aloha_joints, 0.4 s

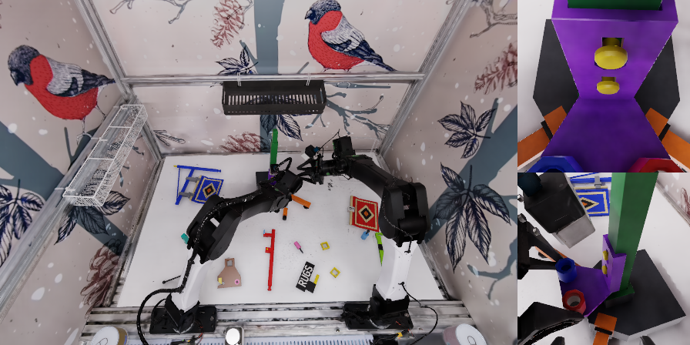R joints 8 117 93 -29 -56 -48, 466 -100 176, 22 87 -44, 97 -25 -1, 41. L joints -44 124 92 -24 -31 -38, 442 0 88, 71 6 -70, 7 -100 -1, 73. Camera -126 65 876, 65 -1 -76, -2 -100 -1
[-0.763, 2.171, 1.612, -0.424, -0.547, -0.661, 0.81, 0.143, 2.049, 1.615, -0.505, -0.972, -0.831, 0.45]

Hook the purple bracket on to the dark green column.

[-0.764, 2.169, 1.576, -0.396, -0.539, -0.656, 0.37, 0.143, 2.049, 1.615, -0.505, -0.972, -0.831, 0.45]
